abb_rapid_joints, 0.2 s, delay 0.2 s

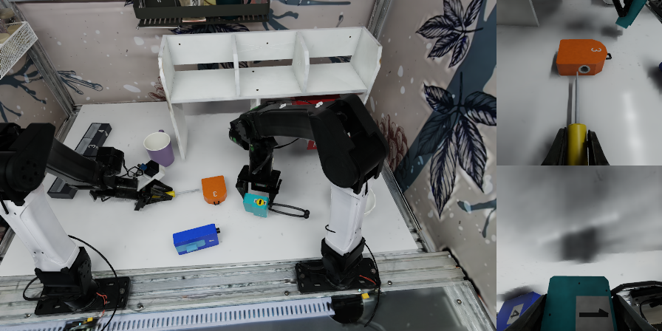R joints 35 102 71 -71 -12 54, 198 -125 66, -30 6 -95, -32 -95 4, 64. L joints -5 102 35 -1 59 66, 271 136 24, 11 -86 -49, -99 -13 1, 19. Camera -227 -69 712, 65 -5 -76, -8 -100 -1
T_ROB_R: MoveAbsJ [34.9,102.2,70.5,-70.9,-12.0,53.8], vmax, fine, tool0;
T_ROB_R: g_MoveTo 63.9;
T_ROB_L: MoveAbsJ [-5.2,102.2,34.8,-1.4,58.8,65.8], vmax, fine, tool0;
T_ROB_L: g_MoveTo 18.6;

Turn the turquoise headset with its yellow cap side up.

T_ROB_R: MoveAbsJ [33.1,108.0,70.1,-72.1,-22.2,49.4], vmax, fine, tool0;
T_ROB_R: g_MoveTo 23.0;
T_ROB_L: g_MoveTo 0.0;
